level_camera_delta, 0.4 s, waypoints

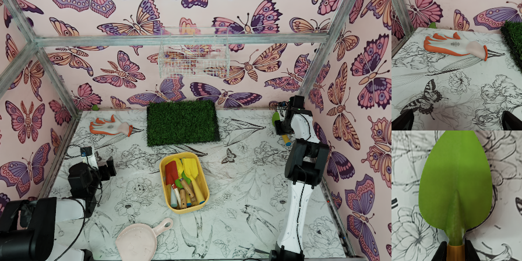R 411 861 694, 10 89 44, 99 -14 6, 18. L -382 793 486, -10 36 93, 99 -3 12, 90. Camera 888, 0 78 63, 100 0 0

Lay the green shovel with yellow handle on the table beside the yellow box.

R505506507503501500482
